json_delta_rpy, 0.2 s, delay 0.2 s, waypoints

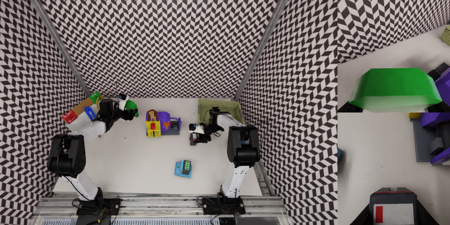R 350 -201 67, 1 61 -79, 100 1 2, 54. L 502 194 171, 77 -49 -42, -52 -86 4, 80. Camera -111 -40 878, 63 0 -78, -1 -100 0

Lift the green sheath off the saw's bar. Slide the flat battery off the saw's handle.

{"right": {"position": {"x": -2.2, "y": -0.5, "z": -4.6}, "rotation": {"roll": 0.7, "pitch": 1.1, "yaw": -0.2}, "grip": 0.45}, "left": {"position": {"x": 12.4, "y": 10.5, "z": -72.7}, "rotation": {"roll": -0.3, "pitch": -3.5, "yaw": -11.3}, "grip": 0.73}}
